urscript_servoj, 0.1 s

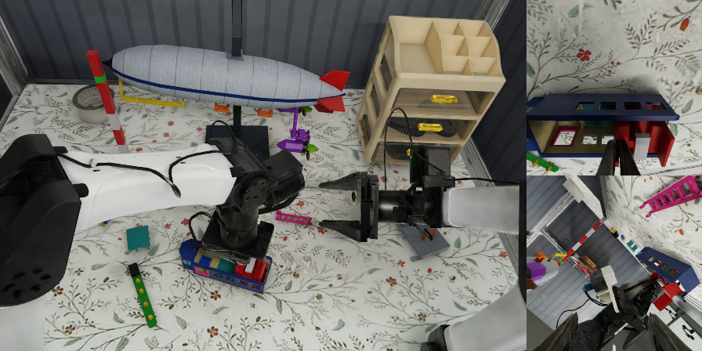R joints -3 88 34 -3 -74 76, 276 -154 121, 19 96 -22, -68 -3 -73, 61. L joints -57 112 85 -63 -1 -39, 203 0 63, 1 -1 -100, -31 -95 0, 3. Camera -122 2 696, 63 -6 -78, -4 -100 5
servoj([-0.0594, 1.5314, 0.5948, -0.0476, -1.2971, 1.3229]) # right
rq_move(78) # right
servoj([-0.9916, 1.9477, 1.4835, -1.0948, -0.0131, -0.6747]) # left
rq_move(245) # left

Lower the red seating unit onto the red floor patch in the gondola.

servoj([-0.9909, 1.9536, 1.4810, -1.0893, -0.0121, -0.6759]) # left
rq_move(255) # left
